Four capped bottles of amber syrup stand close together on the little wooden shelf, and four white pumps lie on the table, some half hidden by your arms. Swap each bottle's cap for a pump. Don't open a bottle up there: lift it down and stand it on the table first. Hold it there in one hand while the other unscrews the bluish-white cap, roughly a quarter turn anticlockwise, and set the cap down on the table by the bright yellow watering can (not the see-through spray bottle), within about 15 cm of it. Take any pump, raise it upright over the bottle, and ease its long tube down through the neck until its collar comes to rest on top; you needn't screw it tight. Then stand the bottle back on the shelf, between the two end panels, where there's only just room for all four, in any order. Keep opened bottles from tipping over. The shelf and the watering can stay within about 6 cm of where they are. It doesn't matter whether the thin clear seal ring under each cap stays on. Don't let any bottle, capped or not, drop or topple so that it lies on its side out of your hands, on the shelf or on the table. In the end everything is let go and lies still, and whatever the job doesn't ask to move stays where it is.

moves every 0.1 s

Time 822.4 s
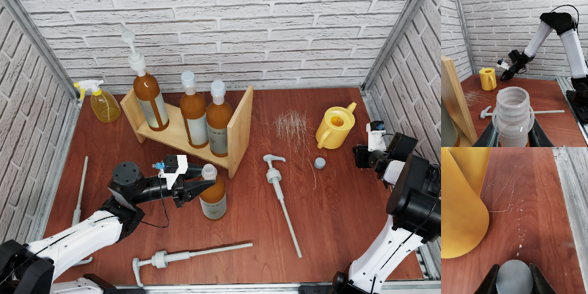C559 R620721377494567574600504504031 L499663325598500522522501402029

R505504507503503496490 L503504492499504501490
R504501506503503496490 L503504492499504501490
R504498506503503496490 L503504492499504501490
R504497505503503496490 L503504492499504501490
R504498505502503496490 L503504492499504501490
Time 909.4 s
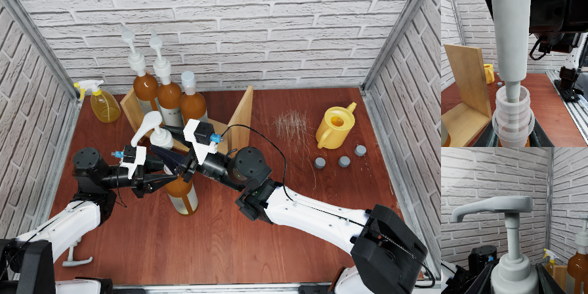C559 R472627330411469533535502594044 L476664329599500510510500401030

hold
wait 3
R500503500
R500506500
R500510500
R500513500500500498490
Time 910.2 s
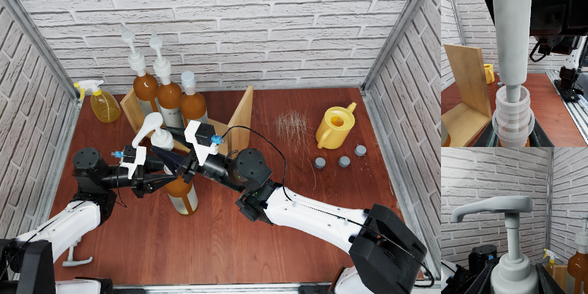C559 R473628329411469533535502594044 L476664329599500510510500401030

R500515500
R500514500
R500516501
R500518501500500499490
R501522500
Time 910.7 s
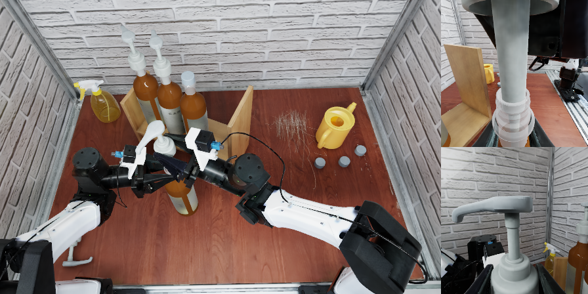C559 R472635330410471533534502594044 L476664329599500510510500401030

R501524500
R500526500
R500526500501500499490
R501516500
R502510499
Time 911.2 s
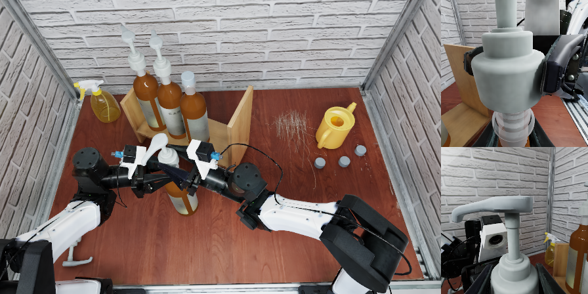C559 R472646330409474534534503594044 L476664329599500510510500401030

R502507499503501502490
R501510499
R500512500
R501507500
R501505499
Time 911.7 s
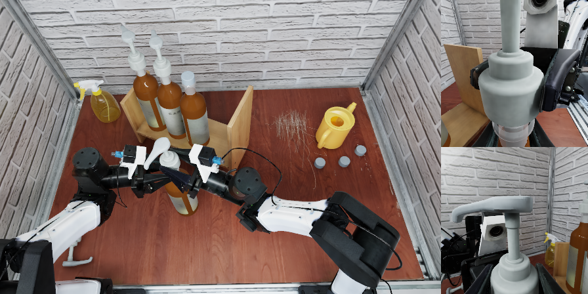C559 R472649329410472533534502594044 L476664329599500510510500401030

R501508500500501499490
R500512501
R499515501
R499515501
R499515501499501497490
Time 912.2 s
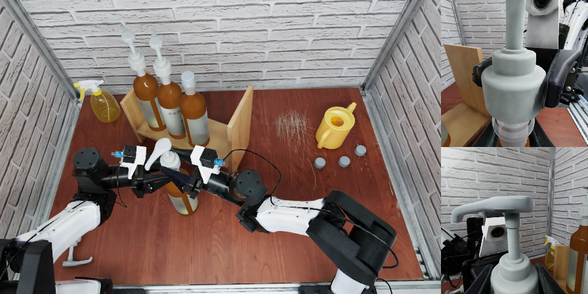C559 R473649329410469532534501594044 L476664329599500510510500401030

R499515502498501496490
R499515502498501496490
R499515502498501496490
R499515502498501496490
R499514502498501496490
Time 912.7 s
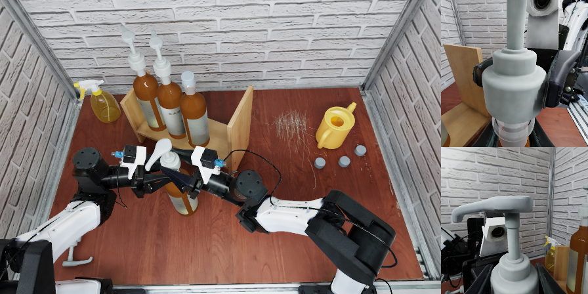C559 R473649329411469532534501594044 L476664329599500510510500401030

R499514502497501496490
R499514502497501496490
R499514502497501496528
R499514503497501496528
R498514503497501496525
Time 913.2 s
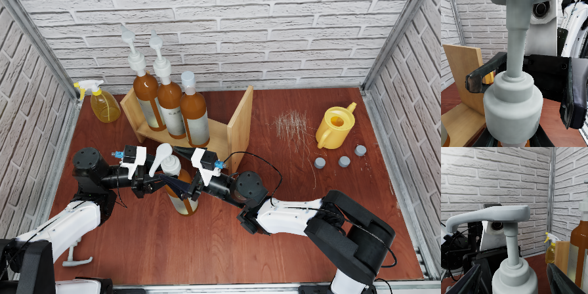C559 R473653329410472533534502594070 L477664328600500510510500400030

R498505503
R500496502
R500493501
R500492500
R500492500
R500492500
R500493500
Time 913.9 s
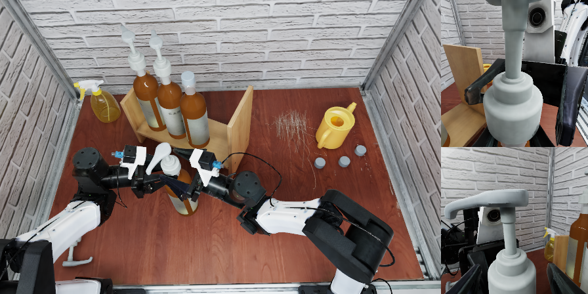C559 R473655330409474534535502594070 L476664328599500510510500401030

R500493500
R500494499
R500495499
R501496499
R501497499
R501497499
R501497499
R501497499
R501497499
R501497499
R501498499
R501498499
R501498499
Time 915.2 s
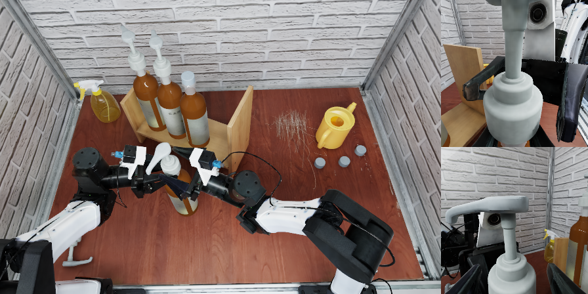C559 R472654330410473534535502594070 L476664329599500510510500401030

hold
hold
hold
hold
hold
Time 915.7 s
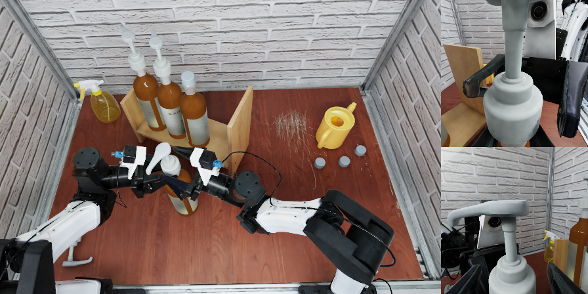C559 R473653330410473534535502594070 L476664329599500510510500401030

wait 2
R505501498
R510500496
R524499490 L500495500
R534499486 L500489500
R531499486 L500487500
R531497486499500499500 L500483500
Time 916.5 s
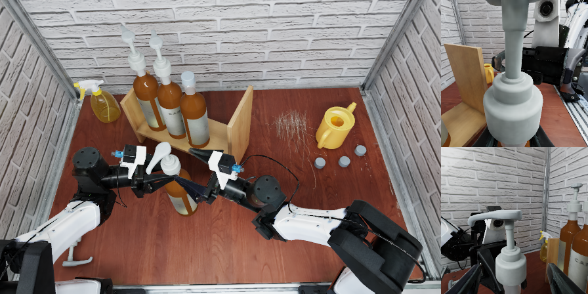C559 R484650326411471535536500593070 L476664329599501511511499401030

R532500485496502497500 L500479500
R535504485494503495500 L500475500502501500490
R535505488491508492500 L501476499504501500490
R533510493487513489500 L501476498506502499490
R530517498483517485500 L501477497508502499490
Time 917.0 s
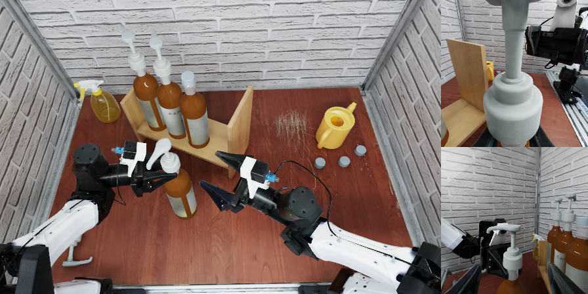C559 R500640319414471543544502590070 L476663330599502512512493401030

R528524502481520482500 L501476497508502499490
R524532503479521480500 L501476497508502499490
R524535505478522478500 L501477497508502499490
R526530506478523478500 L505469500511498498490
R529524505480524479500 L508463503513493498490
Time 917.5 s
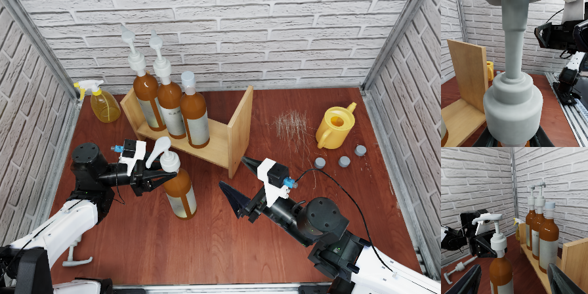C559 R511639316424491565564509576070 L476661330599502513513493401030

R526523504483521481500 L511458506515489497490
R523525504485518483500 L513457509516487497490
R520525504486516484500 L513457512514486496490
R519520502488514487500 L513458515514484496490
R519513500489513489500 L511455516515482495490
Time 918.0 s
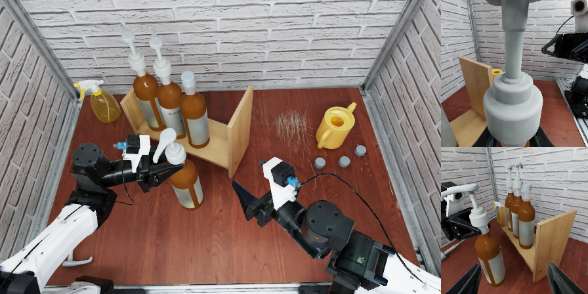C559 R519641316438510578579506561070 L482653331597500524524498403030

R520509500490513491500 L510449516517481494490
R519507499490513491500 L509442515519481493490
R519507498491513491500 L508436514521481492490
R519508498491513491500 L506430512523481491490
R519508498491513491500 L504426510524481490490
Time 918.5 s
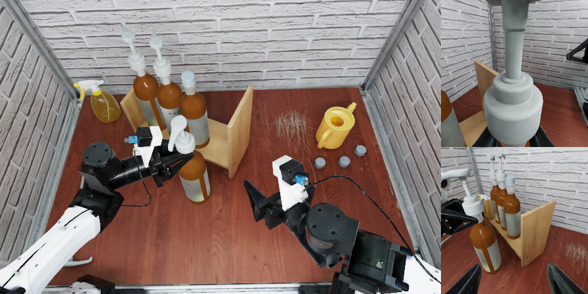C559 R526639314450520584586505550070 L487648336591501541541496409030

R520508498491513491500 L502421508525481489490
R515507499493510493500 L499425505526485489490
R514509499493510492500 L498419503527485488490
R509511500494507493500 L495423500527488488490
R505509500496505494500 L495423497528491488490
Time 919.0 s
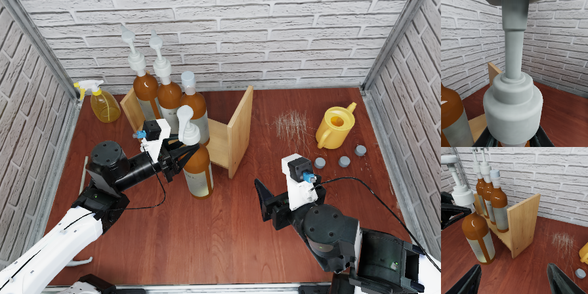C559 R531639314460528587591503541070 L489646340584504554554495416030

R503508500497503496500 L493423494529494488490
R501506500498502497500 L494422492530496488490
R499505500498502498500 L495421490531497488490
R499504500 L496420490531498488490
R499503500 L496421489531499488490
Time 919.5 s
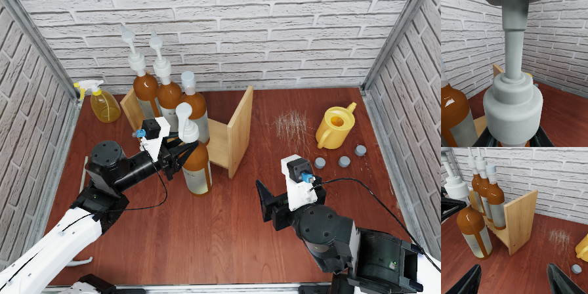C559 R532641314463530588592502539070 L489643340582502557557497418030

R502501500498502498500 L498422491528496487490
R506499498498503498500 L499429494525492486490
R508498498497505498500 L501437498521488486490
R510499497497506497500 L500443503518486486490
R508501499498505497500 L498443511515480484490
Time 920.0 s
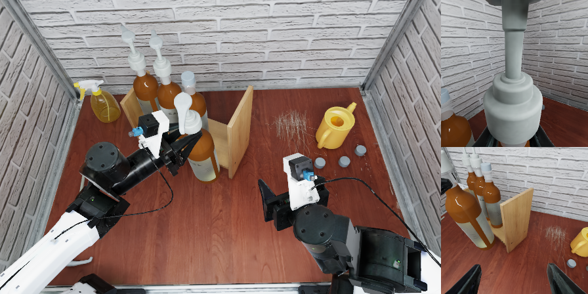C559 R534639313467533588594501535070 L492630338578492562562502422030

R506504500498503497500 L496440518514474482490
R504504500 L498445529513473483490
R503502500 L500452539513475484490
R502501501 L502462548513481486490
L503469550513486488490
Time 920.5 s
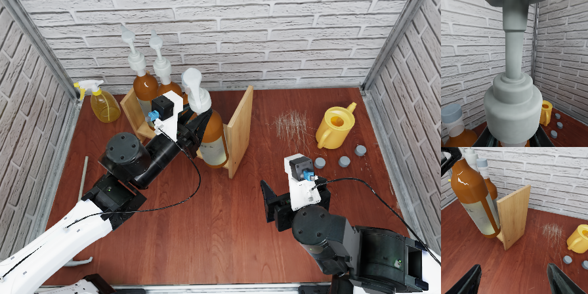C559 R535640313469535588594500533070 L497623348563490577577500437030

L505467548515490488490
L507459543518494487490
L508450538521497486490
L508444534523498485490
L503451524523499484490
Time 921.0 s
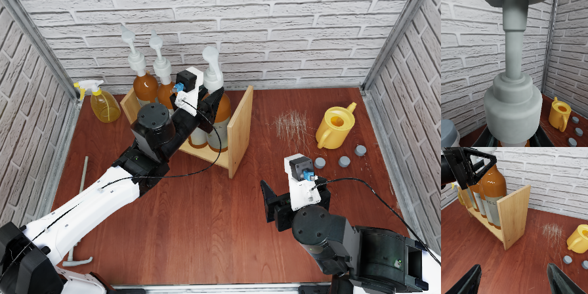C559 R535640313469535588594500533070 L503628366557495582582500443030

L500462514523500485490
L496470504522500486490
L496477500520501487490
L498491501515501490490
L499505503510501494490
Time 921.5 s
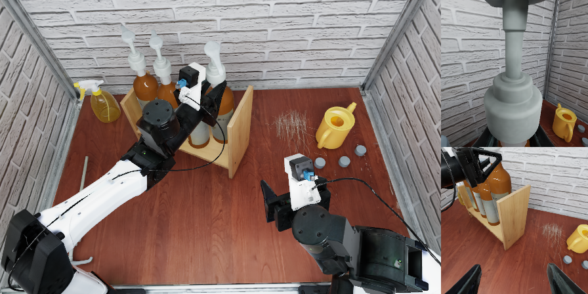C559 R535640313469535588594500533070 L504628370557491582582500443030

L499507503509500495490
L500519506505500497490
L502527508502500499490
L501523507502500499490
L501527506501500500490
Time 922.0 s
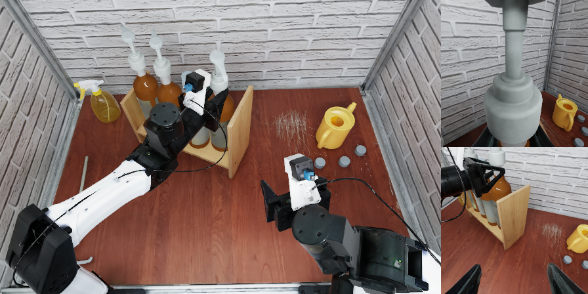C559 R535640313469535588594500533070 L505637371557499582582500443030

L500527505501500500490
L499526505501500500490
L499519505503500499490
L500517505503500498490
L499515505504500498490
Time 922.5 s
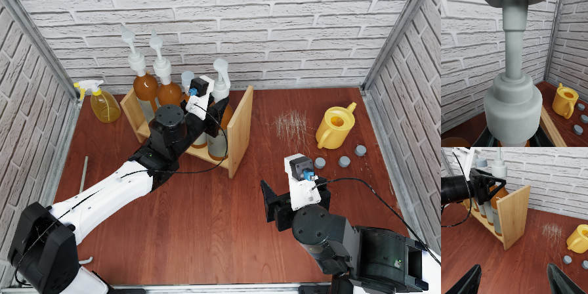C559 R535640313469535588594500533070 L505644371557507582582500443030

L500516505504500498490
L500519505503500499490
L500522506502500499490
L500525506501500500490
L500528506
L500530506500500501490
L500530506
L500530506
L500530506
L500530506
L500529506
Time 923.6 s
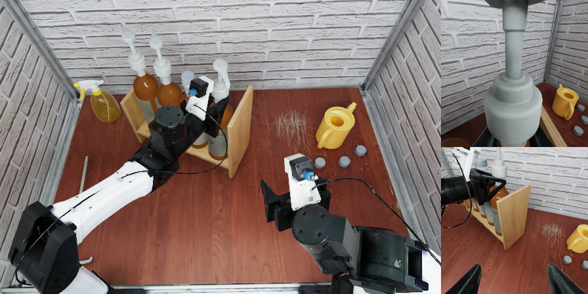C559 R535640313469535588594500533070 L505644372557505582582500442030

L500529506
L500528505498500502490
L500527504496500503490
L500527503495500504490
L500526502494500505490
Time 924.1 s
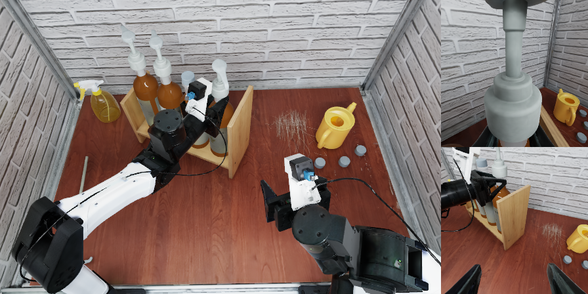C559 R535640313469535588594500533070 L505644372558499581581501442030

L500526502493499505490
L501526502493499505490
L501525502493500505490
L501525501493500505490
L501525501493500505490
L501524501493500505490
L501524501493500505490
L501524501493500505490
L500511501496500503490
L500499500499500501490
L500499500499500501531
L500500500499500501531
L500499500499500500527
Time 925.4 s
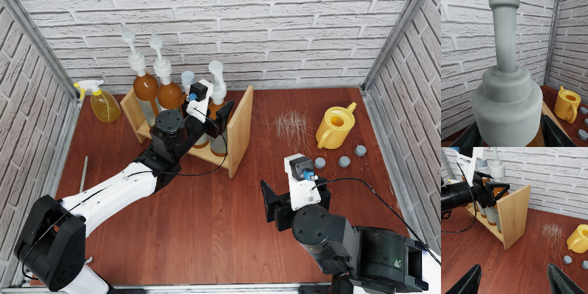C559 R535640313469535588594500533070 L505647373558501581581502442059

L499492498
L499485496502500497500
L499483496502500497500
L495483491502500497500
L491484486502500497500
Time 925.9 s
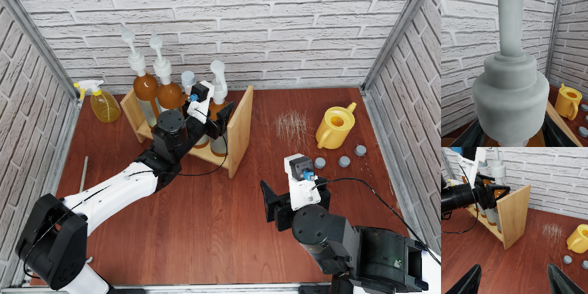C559 R535640313469535588594500533070 L505649373558503581581502442059

L483484475502500497500
L476482466502500497500
L477481468503500497500
L475481467502499497515
L474486467501499498515
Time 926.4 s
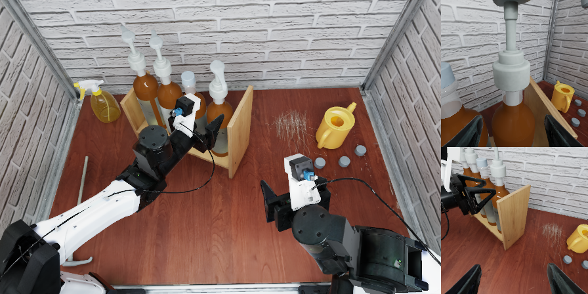C559 R535640313469535588594500533070 L497647361558502582582502442070

L471492464499499499508
L479492474
L478496476495497502500
L475503476489495506500
L474509476488494507500
